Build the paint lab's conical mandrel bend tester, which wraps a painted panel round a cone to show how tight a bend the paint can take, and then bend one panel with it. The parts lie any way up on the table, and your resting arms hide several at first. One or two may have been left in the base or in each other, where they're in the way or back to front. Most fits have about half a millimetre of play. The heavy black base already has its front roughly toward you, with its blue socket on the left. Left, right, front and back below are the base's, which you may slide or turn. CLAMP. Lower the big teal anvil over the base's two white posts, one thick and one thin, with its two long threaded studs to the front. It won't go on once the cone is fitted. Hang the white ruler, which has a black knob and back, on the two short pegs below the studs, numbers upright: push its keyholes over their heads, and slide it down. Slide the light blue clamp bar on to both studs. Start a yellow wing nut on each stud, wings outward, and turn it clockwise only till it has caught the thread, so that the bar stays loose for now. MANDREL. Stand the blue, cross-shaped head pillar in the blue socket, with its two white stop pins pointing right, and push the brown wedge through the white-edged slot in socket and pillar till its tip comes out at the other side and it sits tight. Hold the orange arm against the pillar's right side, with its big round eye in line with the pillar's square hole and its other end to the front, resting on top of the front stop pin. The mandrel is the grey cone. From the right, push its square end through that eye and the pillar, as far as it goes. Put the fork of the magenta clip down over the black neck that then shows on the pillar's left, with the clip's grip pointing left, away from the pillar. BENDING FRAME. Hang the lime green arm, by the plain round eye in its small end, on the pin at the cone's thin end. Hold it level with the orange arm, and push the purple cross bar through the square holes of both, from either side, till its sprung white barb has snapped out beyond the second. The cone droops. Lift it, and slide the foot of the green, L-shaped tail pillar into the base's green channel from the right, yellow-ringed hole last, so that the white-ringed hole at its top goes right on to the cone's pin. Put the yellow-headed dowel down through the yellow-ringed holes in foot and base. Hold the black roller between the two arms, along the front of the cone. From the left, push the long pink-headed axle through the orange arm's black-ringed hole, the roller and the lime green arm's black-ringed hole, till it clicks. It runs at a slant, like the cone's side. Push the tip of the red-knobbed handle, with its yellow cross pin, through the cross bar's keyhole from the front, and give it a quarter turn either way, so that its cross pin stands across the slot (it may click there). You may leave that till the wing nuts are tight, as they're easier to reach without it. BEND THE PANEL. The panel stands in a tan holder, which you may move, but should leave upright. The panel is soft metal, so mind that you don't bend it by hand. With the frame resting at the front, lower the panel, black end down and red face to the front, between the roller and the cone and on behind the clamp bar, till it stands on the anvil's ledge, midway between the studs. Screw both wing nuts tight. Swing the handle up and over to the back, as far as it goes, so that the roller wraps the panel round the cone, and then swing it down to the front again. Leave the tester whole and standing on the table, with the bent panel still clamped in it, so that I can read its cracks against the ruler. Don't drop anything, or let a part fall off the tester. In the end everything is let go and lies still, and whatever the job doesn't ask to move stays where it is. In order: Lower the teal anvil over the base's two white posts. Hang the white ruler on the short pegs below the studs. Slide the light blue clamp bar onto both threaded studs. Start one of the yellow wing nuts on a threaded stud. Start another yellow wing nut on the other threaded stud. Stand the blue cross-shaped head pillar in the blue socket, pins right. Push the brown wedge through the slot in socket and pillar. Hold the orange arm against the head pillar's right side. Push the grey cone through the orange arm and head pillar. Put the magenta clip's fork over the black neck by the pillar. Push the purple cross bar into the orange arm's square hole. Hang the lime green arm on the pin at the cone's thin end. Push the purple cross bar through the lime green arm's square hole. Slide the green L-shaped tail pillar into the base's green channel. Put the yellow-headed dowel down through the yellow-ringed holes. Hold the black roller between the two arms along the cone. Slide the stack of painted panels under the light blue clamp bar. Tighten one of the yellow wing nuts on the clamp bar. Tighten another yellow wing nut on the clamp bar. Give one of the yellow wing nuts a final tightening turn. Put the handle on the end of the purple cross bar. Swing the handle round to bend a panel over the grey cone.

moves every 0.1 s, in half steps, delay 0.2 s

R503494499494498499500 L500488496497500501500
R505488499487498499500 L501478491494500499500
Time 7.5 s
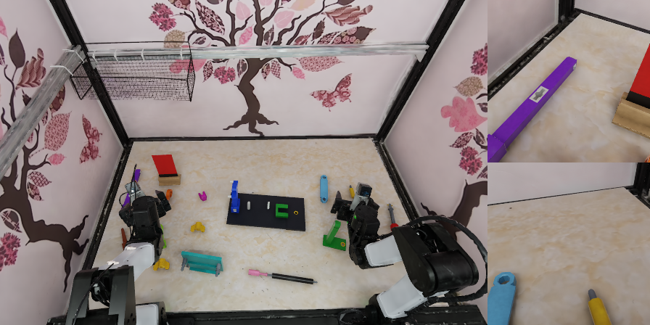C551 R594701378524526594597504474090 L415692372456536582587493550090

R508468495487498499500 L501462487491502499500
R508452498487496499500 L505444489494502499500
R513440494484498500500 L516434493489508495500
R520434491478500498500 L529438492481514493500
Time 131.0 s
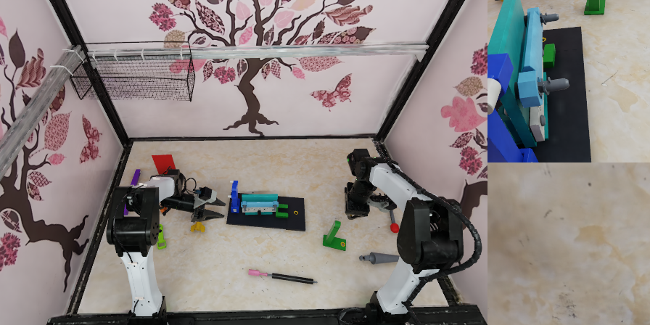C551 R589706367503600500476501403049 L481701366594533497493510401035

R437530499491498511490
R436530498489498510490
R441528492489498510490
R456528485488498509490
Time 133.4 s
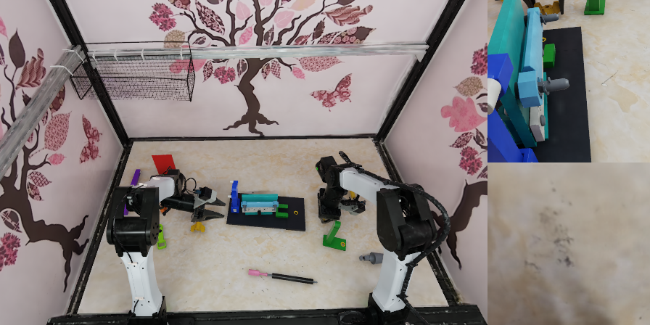C551 R571719369498600497483497402049 L481701366594533497493510401035

R500500500500500500520
R500500500500500500518
hold
hold
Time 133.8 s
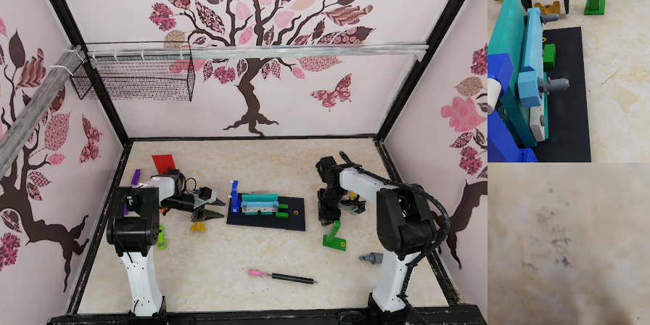C551 R571719369498600496483496402067 L481701366594533497493510401035

hold
R501498503501456498500
R501500503501410498500
R501500503501372498500
R501500503501352498500
R501498503501342498500
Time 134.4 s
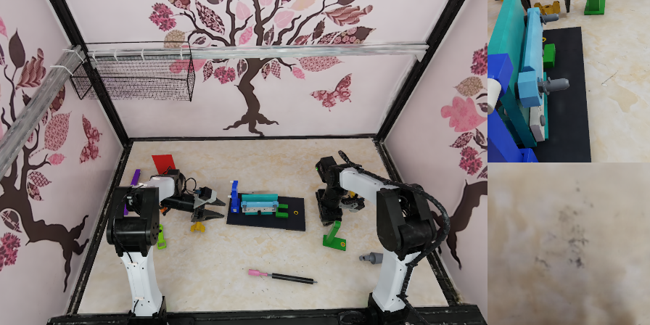C551 R571719369498600496504496400068 L481701366594533497493510401035

R501498503503336499500
R500498504503334499500
R500498504503332499500
R501498505503332499500
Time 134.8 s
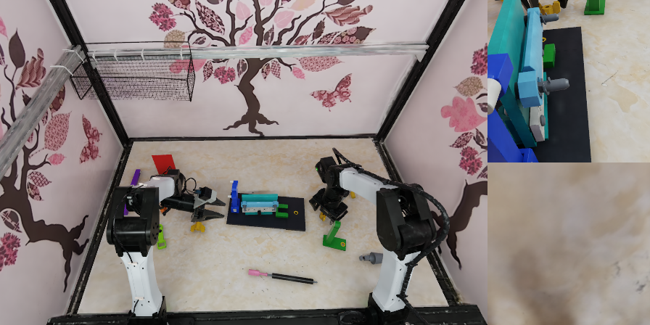C551 R571719369501600495569496428068 L481701366594533497493510401035

R501498505503332499500
R501498505503332499500
R501498505503332499500
R501498505503332499500
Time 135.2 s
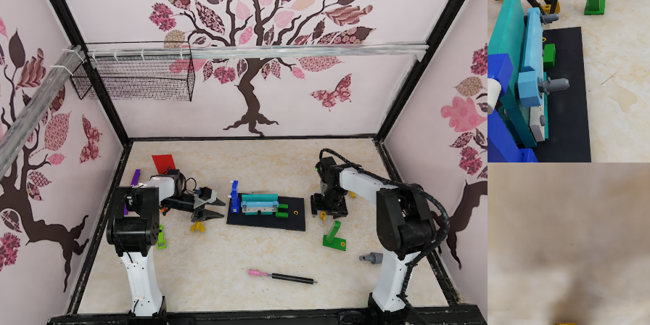C551 R572719369503600497600497498068 L481701366594533497493510401035

R500498507504332500500
R500498507503334499500
R500498507503334499500
R500498507504378500500
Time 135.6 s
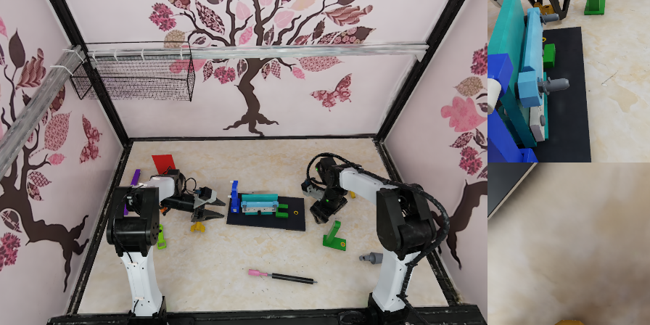C551 R572719370504600500578497562068 L481701366594533497493510401035

R500496507504422500500
R500496507504458500500
R500496507504478500500
R500496507504486500500
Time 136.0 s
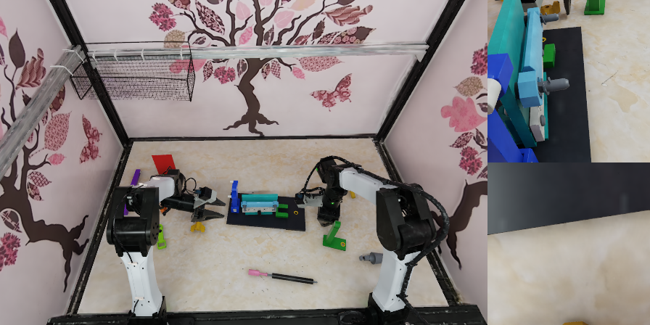C551 R572719370503600502525498597068 L481701366594533497493510401035

R500496507504492500500
R500496507504494500500
R500498504
R501496503
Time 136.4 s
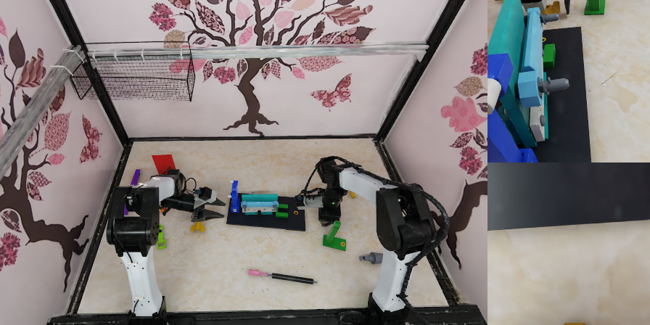C551 R572719370502600502518497598068 L481701366594533497493510401035

hold
hold
hold
hold
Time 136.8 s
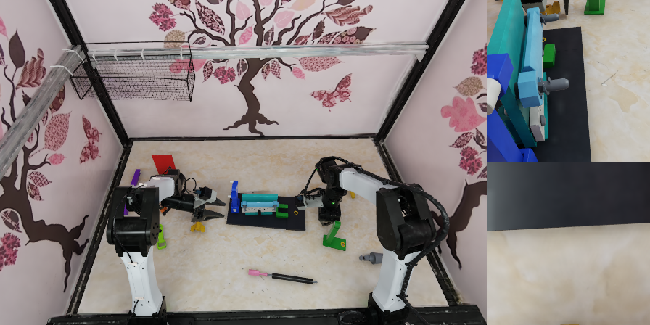C551 R572720371502600503516496599068 L481701366594533497493510401035

R500496500
R499496502
R499496502
R499496502
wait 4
R500500500500502500460
R500500500500502500460
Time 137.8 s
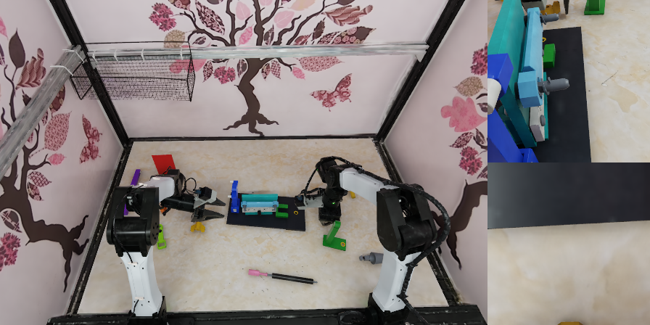C551 R572719371502600504516496599068 L481701366594533497493510401035

R500500500500500500460
R500500500500500500460
R500500500500500500460
hold
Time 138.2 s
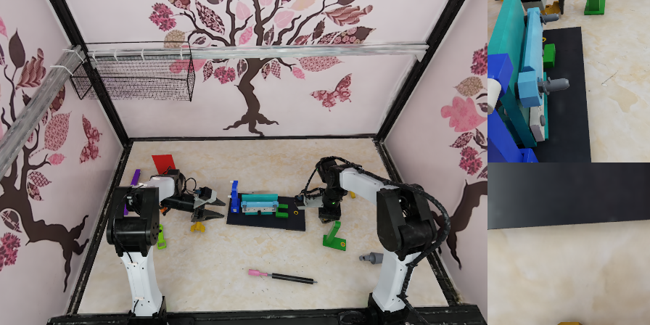C551 R572719371502600504517496598049 L481701366594533497493510401035

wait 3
R501476505503500499490
R503452511505500499490
R495452532515494498490
R488460554524486498490
R475474572533482499490
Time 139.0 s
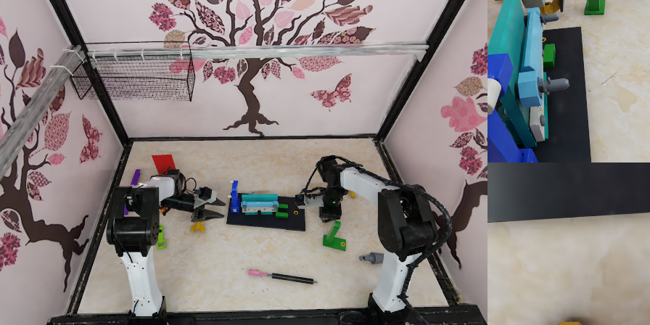C551 R572717371503600505517494598049 L481701366594533497493510401035

R462482585540482503490
R463482583537484504490
R459476590541486506490
R459470594542488507490
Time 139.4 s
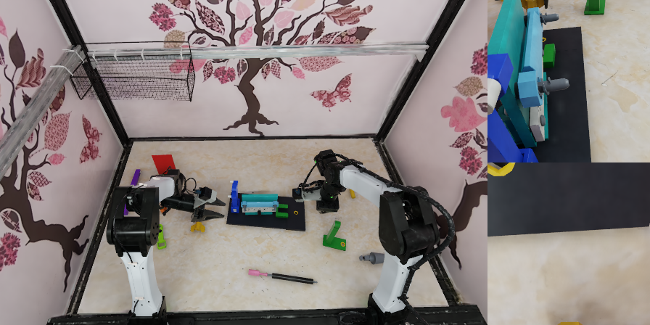C551 R569713379502598519511481598049 L481701366594533497493510401035

R457468593541488509490
R450462598546488509490
R446460600549488509490
R453466588544490505490
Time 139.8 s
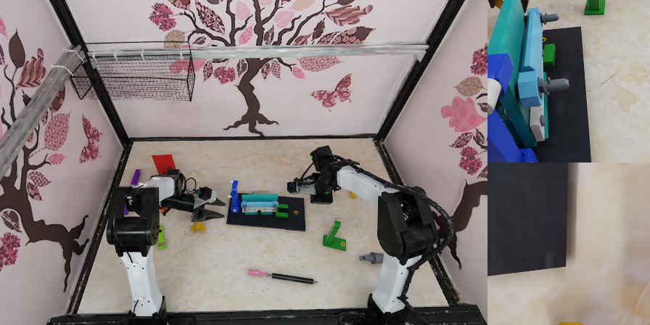C551 R564710388498594535508466594049 L481701366594533497493510401035

R447460587545492504490
R444456588548492501490
R449462576542492500490
R437454576548492501490
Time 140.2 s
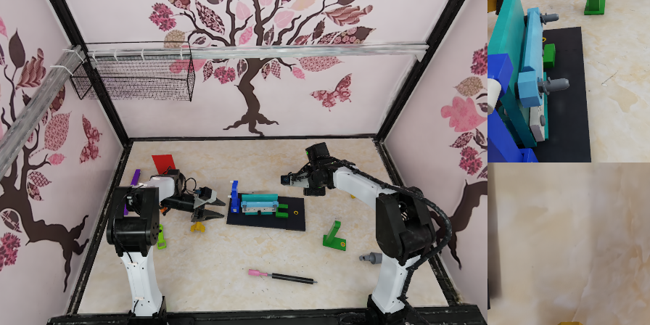C551 R557705397493586551505449586049 L481701366594533497493510401035

R429448574554492500490
R414438572559492503490
R405434564561492504490
R405430552561494507490
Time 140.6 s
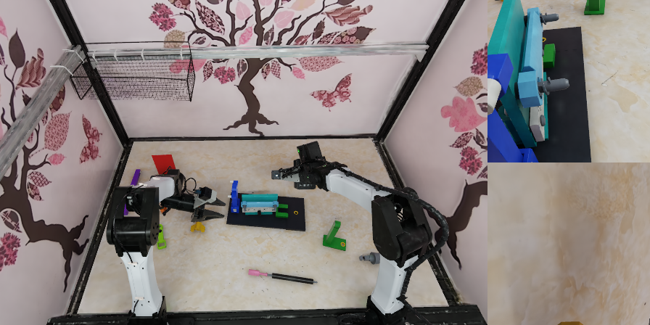C551 R548698404490573567501432574049 L481701366594533497493510401035

R406424546562496510490
R408416535562498514490
R408406528564498518490
R411398516564500522490
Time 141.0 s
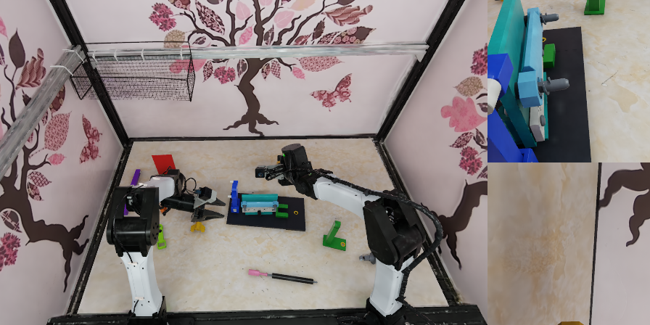C551 R532689407484554583499416555049 L481701366594533497493510401035

R412394505564500525490
R418390492562502529490
R424386482562504533490
R437388469560508536490
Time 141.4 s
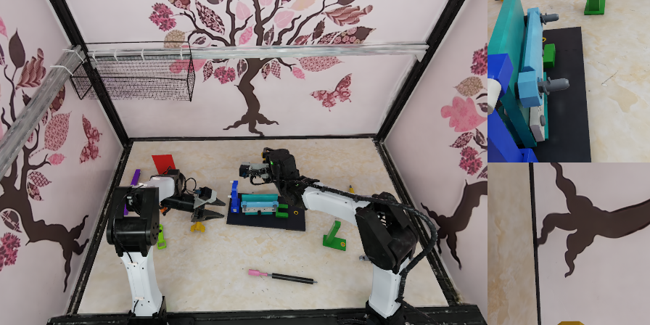C551 R517677406477530593504405532049 L481701366594533497493510401035

R446390458556512539490
R460410447549516539490
R470426442543520538490
R484452441533522534490
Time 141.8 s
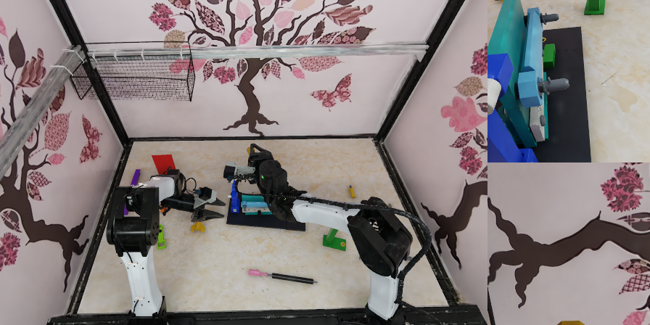C551 R506664398475504597517402509049 L481701366594533497493510401035

R494470445526522530490
R504484444520524529490
R508492444517524527490
R512502442512524526490
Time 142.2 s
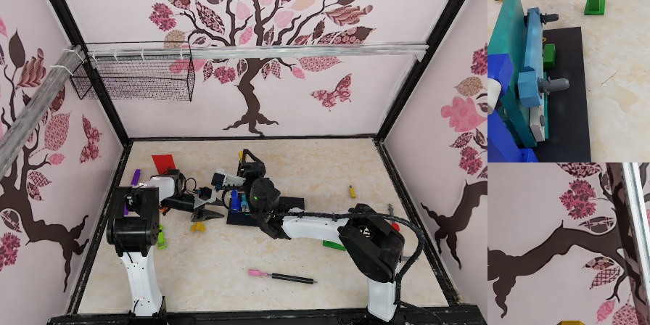C551 R500659389480491597527404496049 L481701366594533497493510401035

R515510441510524525490
R520526440507528523490
R522538436502530520490
R522530457501524517490
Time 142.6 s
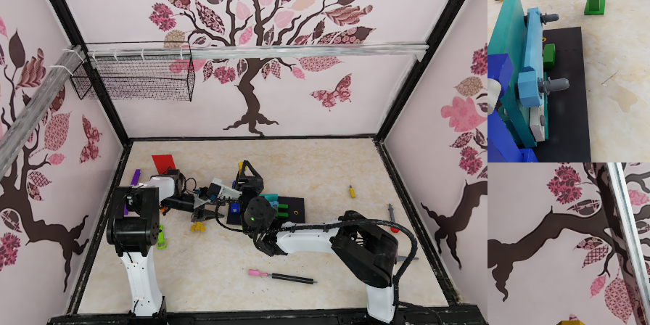C551 R500661377491485598534407489049 L481701366594533497493510401035

R518540462499520509490
R516552465498516503490
R511574460493514496490
R503564464493510496490
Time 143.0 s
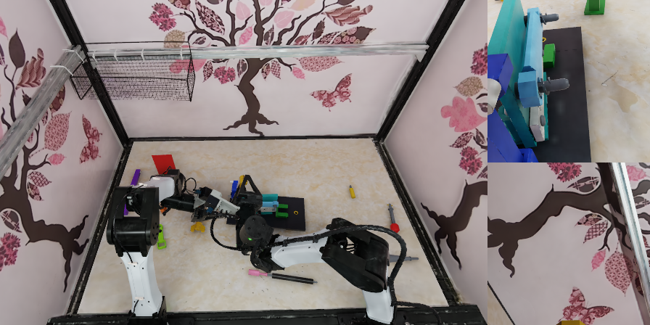C551 R500665369500486599536408487049 L481701366594533497493510401035

R497566470495506492490
R495570474495504490490
R493588473493500484490
R492570479496500488490
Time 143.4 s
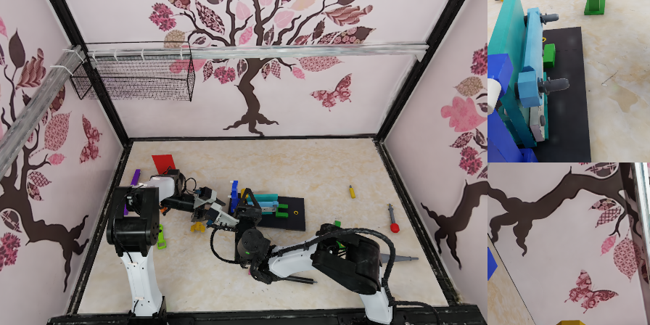C551 R501676363504490599529405489049 L481701366594533497493510401035

R496570479495500485490
R500568481495502485490
R504574479494502482490
R502562482495502485490
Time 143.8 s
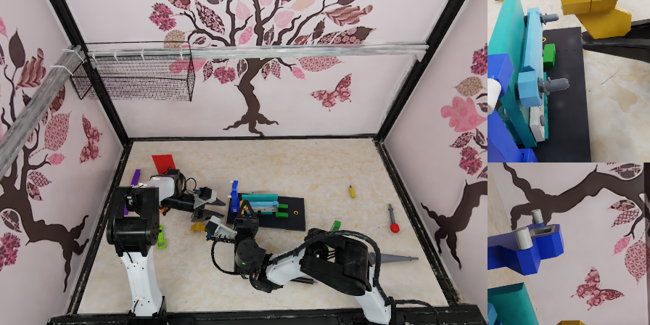C551 R500686359503494600519402493049 L481701366594533497493510401035

R502554485496500488490
R502548489497500489490
R504550490497500489490
R502550489497500489490
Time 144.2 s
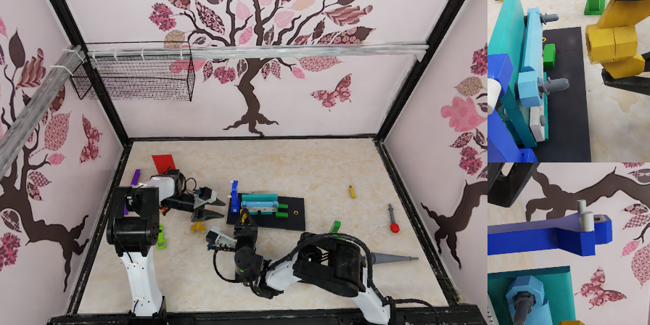C551 R500694356502496600511401496049 L481701366594533497493510401035

R502536492500500493490
R502524501
R502518508
R502516515
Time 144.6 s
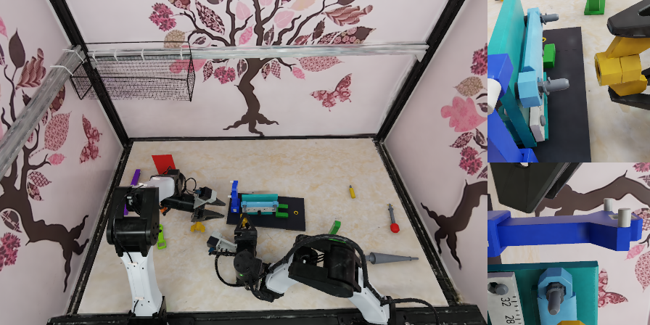C551 R500699355501498600505400498049 L481701366594533497493510401035

R500514519
R501512522
R500510519501502505490
R496508514501500505490
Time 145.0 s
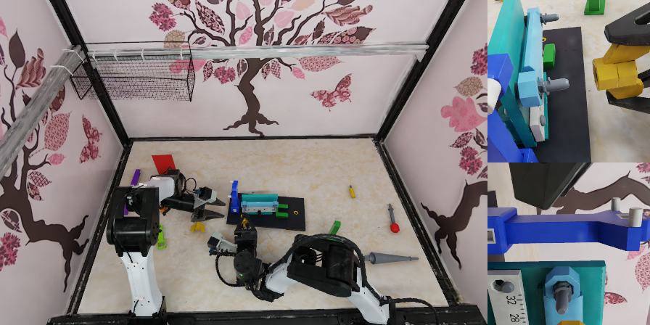C551 R500700356501498600503400498049 L481701366594533497493510401035

R495508509501500505490
R495508509501500505490
R495508509501500505490
R495508509501500505490
R496506507503500507490
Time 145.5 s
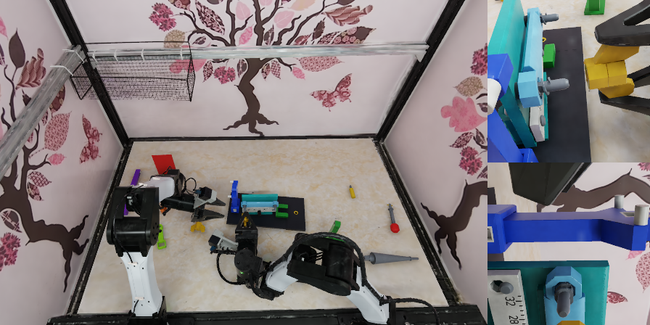C551 R501700357502498600503400498049 L481701366594533497493510401035

R497500505503500507490
R498496503503500507490
R499492502
R499494502
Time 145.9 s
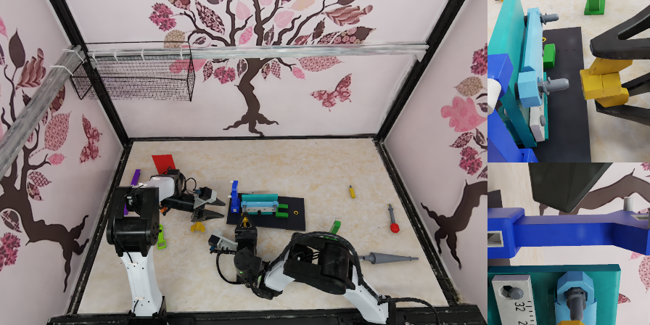C551 R501702358502498600504400498049 L481701366594533497493510401035

hold
hold
hold
hold
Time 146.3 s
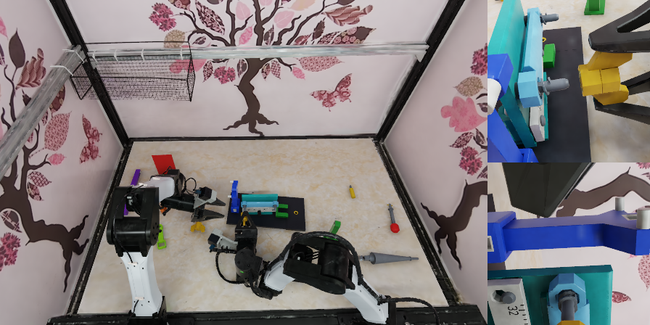C551 R500701358502497600507400497049 L481701366594533497493510401035

R501502505
R503502511500502500490
R502502513
R500504507
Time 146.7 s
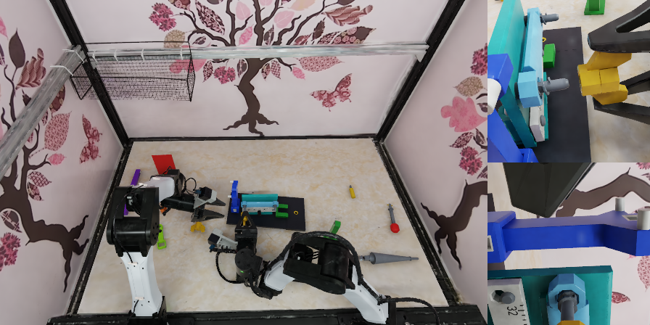C551 R501701359502497600506400497049 L481701366594533497493510401035

hold
hold
hold
hold
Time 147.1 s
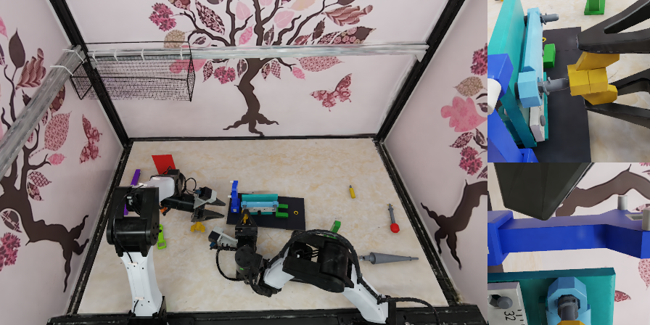C551 R501701360503497600506400497049 L481701366594533497493510401035

R498500503
R496500507500498500490
R496500510
R499502513
R502502513
R503502514
R502502508
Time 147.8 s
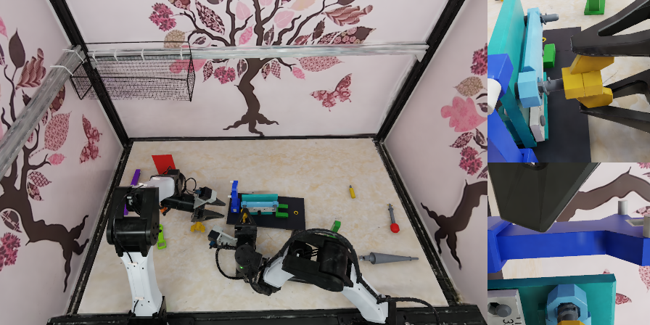C551 R500701361502497600507400497049 L481701366594533497493510401035

R501502505
hold
hold
hold
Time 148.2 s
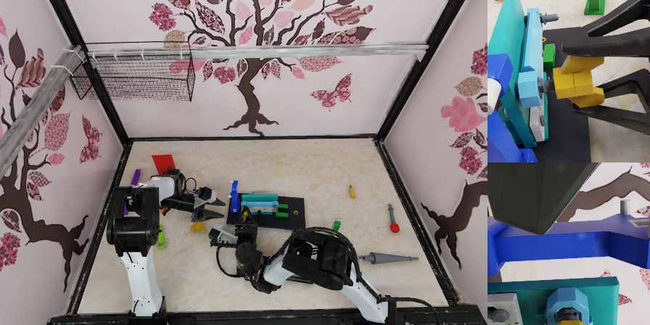C551 R501701362502497600507400497049 L481701366594533497493510401035

R500500504
R500500504
R499502506
R500504507
R500504507
R500504507
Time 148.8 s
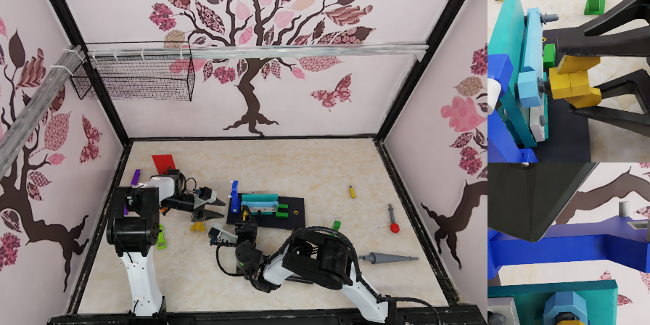C551 R500701363502497600507400497049 L481701366594533497493510401035

R500502507
R499502509
R500502507
R500500504
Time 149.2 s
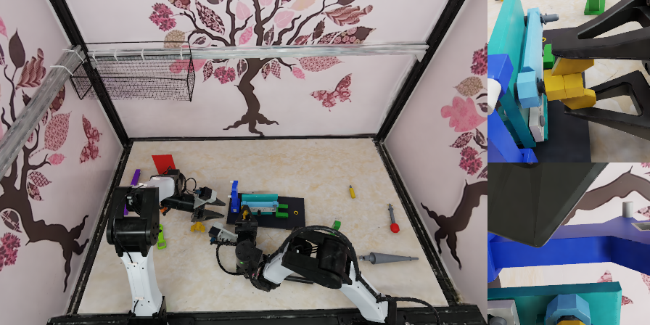C551 R501701364502497600507400497049 L481701366594533497493510401035

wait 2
R504502498502498513490
R506504494505498526490
R505504496503498542490
R505504496502498550490
